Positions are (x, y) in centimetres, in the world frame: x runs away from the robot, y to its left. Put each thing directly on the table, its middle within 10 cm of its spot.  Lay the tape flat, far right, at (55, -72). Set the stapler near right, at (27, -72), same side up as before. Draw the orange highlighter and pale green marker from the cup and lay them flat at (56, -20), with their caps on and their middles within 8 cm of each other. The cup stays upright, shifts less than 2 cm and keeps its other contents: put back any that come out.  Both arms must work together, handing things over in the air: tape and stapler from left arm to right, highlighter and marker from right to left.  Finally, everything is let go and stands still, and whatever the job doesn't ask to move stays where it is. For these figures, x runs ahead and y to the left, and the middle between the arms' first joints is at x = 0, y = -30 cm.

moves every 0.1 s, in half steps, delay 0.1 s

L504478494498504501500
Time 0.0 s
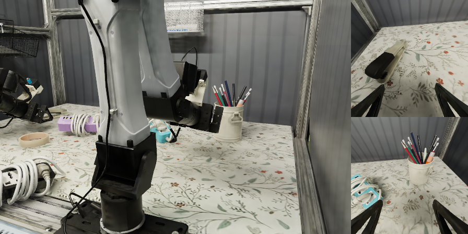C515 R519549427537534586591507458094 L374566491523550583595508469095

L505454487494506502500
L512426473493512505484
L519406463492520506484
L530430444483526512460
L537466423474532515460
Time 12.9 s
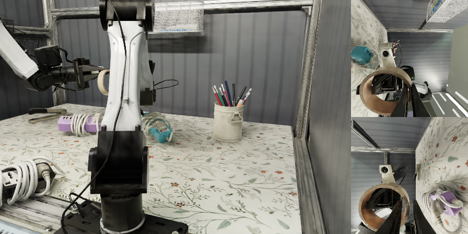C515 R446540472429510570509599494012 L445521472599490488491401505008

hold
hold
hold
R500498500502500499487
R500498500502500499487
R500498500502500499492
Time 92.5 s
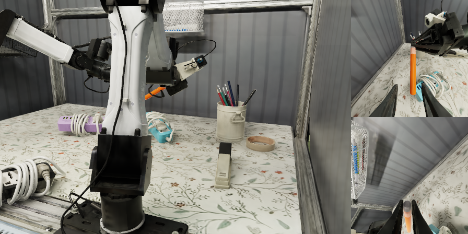C515 R504528477522518596545585474014 L475534482595530493491504400044

R489490505 L500508500
R493494503 L500508500
R498496501 L500508500
L500508500
L500506500
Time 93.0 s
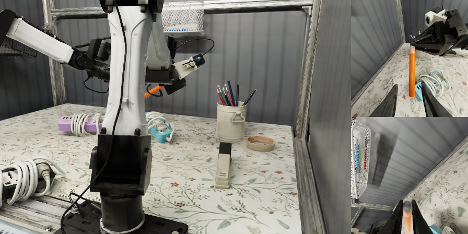C515 R503527478522517596545586475014 L475535482595530493491503400044

L500506500
L500506500
L500506500
L500506500
L500506500
L500504500
L500504500
L500506500
L500504500
L500504500
L500504500
L500504500
L500504500
L500504500
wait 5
L518504497501502497500
L537508491501504497500
L557510486502506495500
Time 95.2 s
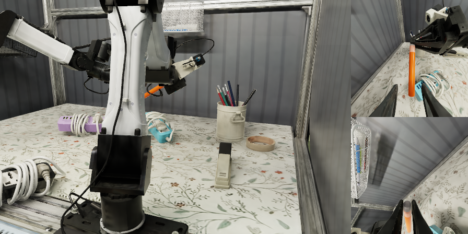C515 R503527478522517596545586475014 L476537481595531492491502400044

L568502486505508491500
L557490491504506489500
L541482500505502491500
L519476505505500491496
L510472509506498493500
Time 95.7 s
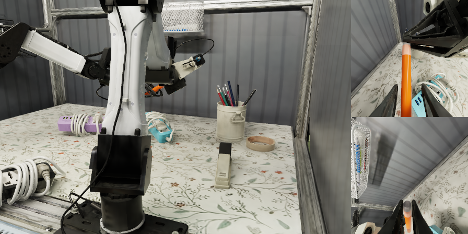C515 R503527478522517596545586475014 L486542478595529487486503401044

L506472508506498493500
L506472508506498493500
L506472508506498493500
L506472508506498493500
L506474508504498494491
L505480507502498495491
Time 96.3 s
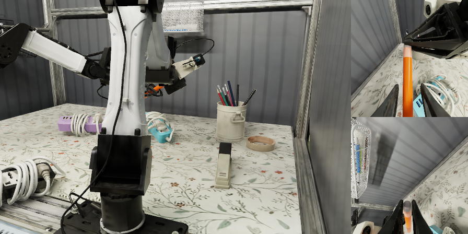C515 R503527478522517596545586475014 L486540479595528488486504401038

L502488504501500497495
L501496502
hold
hold
L499506498499500503489
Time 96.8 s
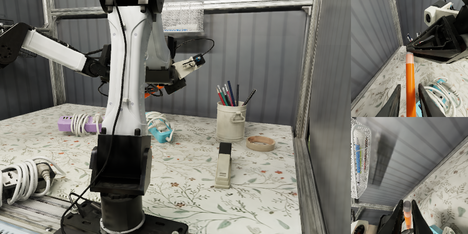C515 R503527478522517596545586475014 L487537479596526489487506401033

L499506498499500503489
L497508499499500503494
L497506499
L499506498
L499506498
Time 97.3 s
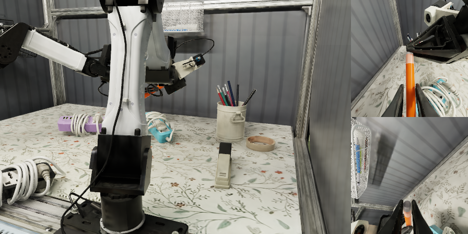C515 R503527478522517596545586475014 L487538479596526489487505401023

L498504501500500500477
L500504500500500500477
L500502500500500500485
L500502500500500500486
L500502500500500500486
R500500500500500500518
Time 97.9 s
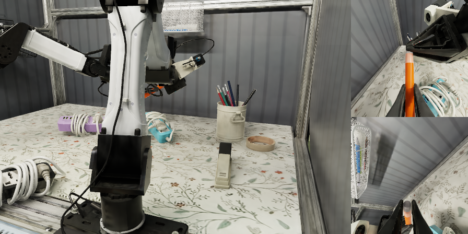C515 R503527478522517596545586475014 L487538479596527488487505401015

R500500500500500500518
R500500500500500500512
hold
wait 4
R494498481 L478514505
R490494461 L458526509501498502490
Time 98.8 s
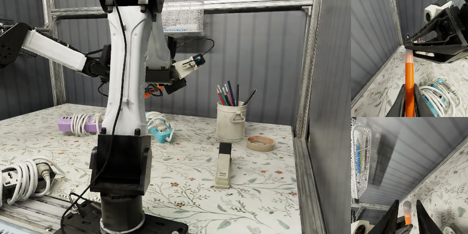C515 R503527478522517596545586475031 L486538479596527488487505401015

R488494446499498498500 L436528519502496510490
R486490443 L423500533507494512490
R488488453 L427456542514494507490
R490496467 L425440543517494508490
R493504479 L424444537515494511490
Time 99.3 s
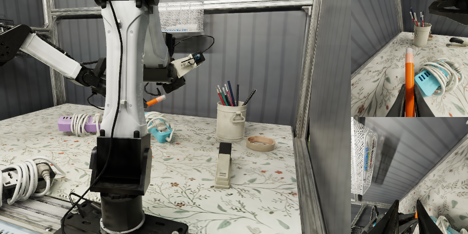C515 R501524470522516596546586476031 L473552484592538492491500400015

R494508487 L428460529513494514490
R493510490 L421478529511492519490
R493508490 L418486533509492522490
R493510490 L421484529509492520490
R494506492 L418480533509492520490
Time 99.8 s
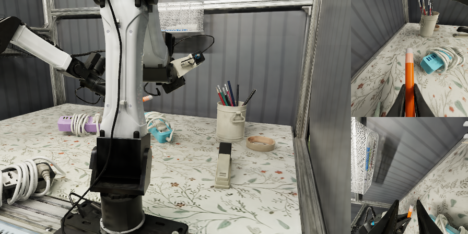C515 R501525469522516596546585475031 L460555492587550499497503400015

R495500493 L416480532509492522490
R497498497 L421476529509494520490
L420484528509494520490
L420490528508494523490
R500504500 L439484520507496517490
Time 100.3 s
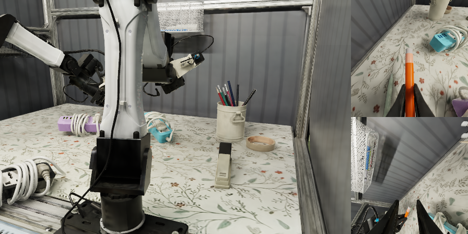C515 R501525468521516596546585476031 L445560499578562505502505400015

L452496514504498515490
L463506509501500513490
L476524504496500511490
L485544504493500509490
L491554504491500508490
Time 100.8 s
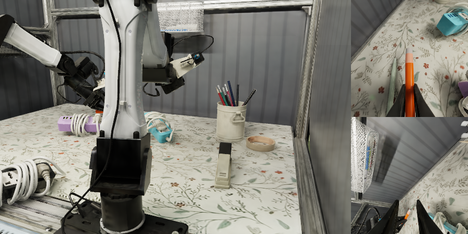C515 R501525468521516596546585476031 L439565501572569506503505400015

L494558501489500509490
L494538501492502506490
L497514503
L496504502
L496502500
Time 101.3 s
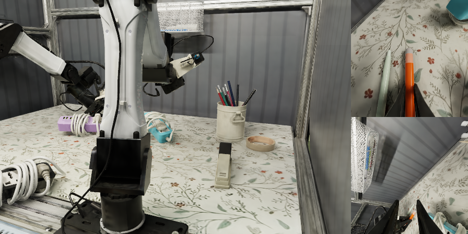C515 R501525468521516596546585476031 L439574501570572503503501400015

L496502500496500502515
L495502498496500502515
L496502500496500502513
L495502498
L495502498
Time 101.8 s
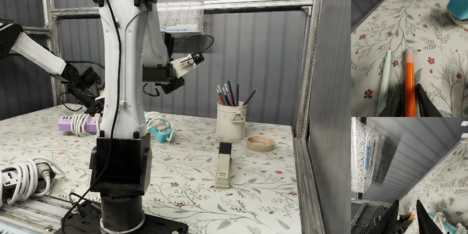C515 R501525468521516596546585476031 L439574501570572503503501400028

L495502498
L496502500
hold
L497478499503500497500
L499454498507500495500
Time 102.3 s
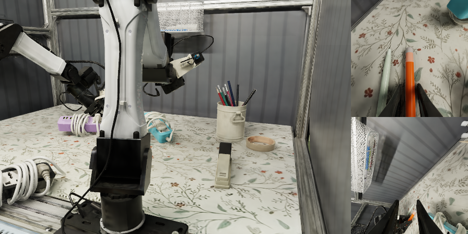C515 R501525468521516596546585476031 L438574501569572502503500400028

L499430498510500493500
L499412498513500490500
L502396499515500489500
L503392503519500488500
L506406504517502488500
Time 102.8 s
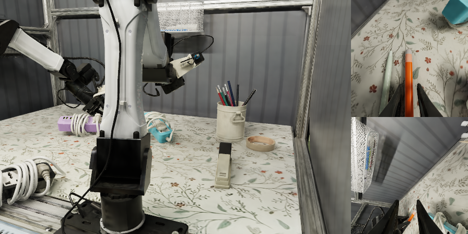C515 R501525468521516596546585476031 L438567501571571504503502400028

L503422501513502490500
L502432499511500491500
L502434499511500491500
L504426498511500491500
L504424500513500490500
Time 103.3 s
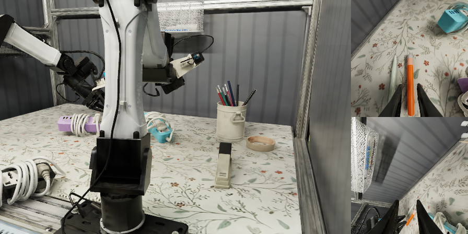C515 R501525468521516596546585476031 L437563501572570506503505400028

L504424500513500490500
L504426500511500491500
L504434498511500491500
L504440498509500492500
L504444498509500492500
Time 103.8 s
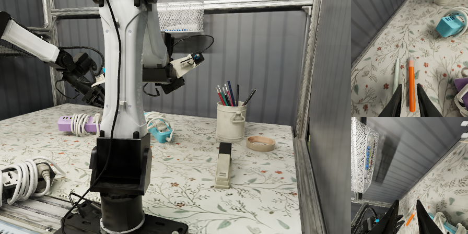C515 R501525468521516596546585476031 L438560501572569507503507400028

L504446498509500492500
L504446498509500492500
L504446498509500492500
L504448500510500493500
L506460504508502494500
L505482502
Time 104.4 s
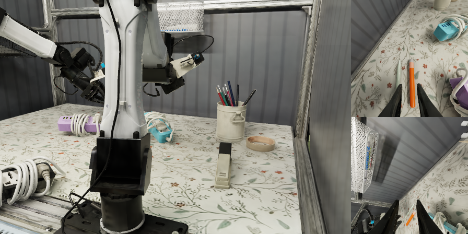C515 R501525468521516596546585475031 L437552501574566510504511401028

L504502498
L504508498
L504508498
L504506498
L504506498
L502506499
L502506499
L502506499
L502506499
L500508500
L500508500
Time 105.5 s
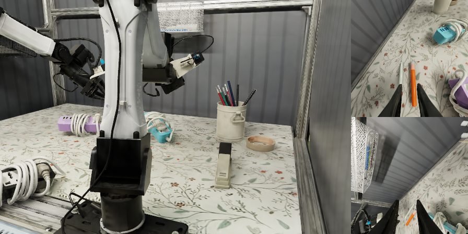C515 R501525468521516596546585475031 L438551501575565510503512401028

L500510500
L500510500
L497510499
L499506498
hold
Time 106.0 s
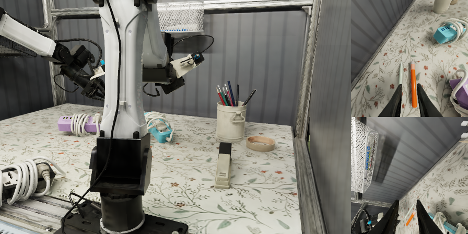C515 R501525468521516596546585475031 L438552502575566510503511401028

hold
hold
hold
hold
hold
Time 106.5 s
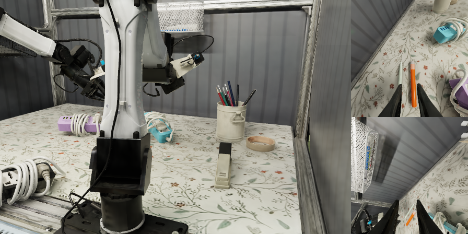C515 R501525468521516596546585475031 L438552501575566510503511401028

hold
hold
hold
hold
hold
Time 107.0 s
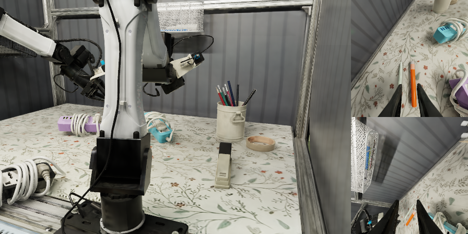C515 R501525468521516596546585475031 L438552501575566510503511401028

hold
hold
hold
hold
hold
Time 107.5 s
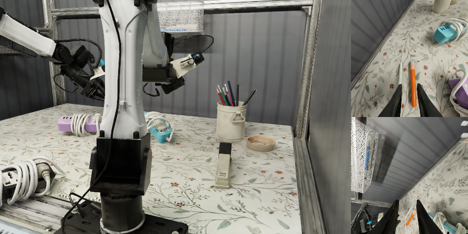C515 R501525468521516596546585475031 L438552501575566510503511401028

done
